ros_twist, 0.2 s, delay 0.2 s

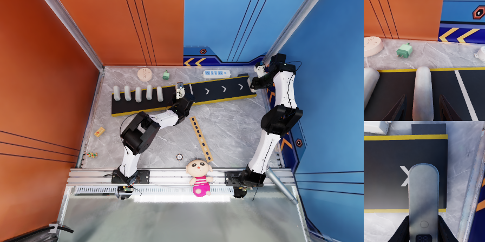R 535 -405 105, 31 6 -95, 17 -99 -1, 34. L 491 55 88, 92 15 -37, 15 -99 -2, 44. Camera 5 33 853, 36 0 -93, 2 -100 0

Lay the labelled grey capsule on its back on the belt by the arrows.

right_twist: {linear: {x: 0.020, y: 0.006, z: -0.078}, angular: {x: 0.00, y: 0.01, z: 0.00}}
right_gripper: {position: 0.015}
left_twist: {linear: {x: 0.045, y: 0.009, z: -0.087}, angular: {x: 0.00, y: 0.00, z: 0.00}}
left_gripper: {position: 0.043}
